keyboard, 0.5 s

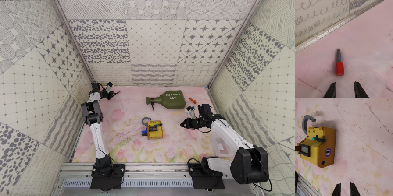R 245 756 378, -60 76 24, 80 58 17, 14. L -312 835 742, 53 56 63, 76 2 -65, 26. Camera 882, 0 77 63, 100 0 0

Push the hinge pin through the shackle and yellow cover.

R> x1 L> d1 f1
